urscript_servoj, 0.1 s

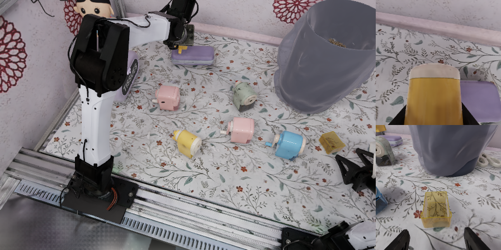R joints -46 93 19 14 -69 -57, 271 -361 51, 80 51 -31, 54 -84 -1, 65. L joints -12 122 94 -19 -18 -18, 563 238 119, 71 16 -68, 22 -98 0, 48. Camera -134 -5 695, 50 16 -85, 28 -96 -2
servoj([-0.8008, 1.6177, 0.3304, 0.2455, -1.1977, -0.9874]) # right
rq_move(71) # right
servoj([-0.2082, 2.1355, 1.6485, -0.3360, -0.3133, -0.3083]) # left
rq_move(120) # left

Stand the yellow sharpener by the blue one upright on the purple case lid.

servoj([-0.7521, 1.7357, 0.3060, 0.4725, -1.1717, -0.9030]) # right
servoj([-0.1980, 2.1557, 1.6456, -0.3073, -0.2951, -0.2859]) # left
rq_move(169) # left
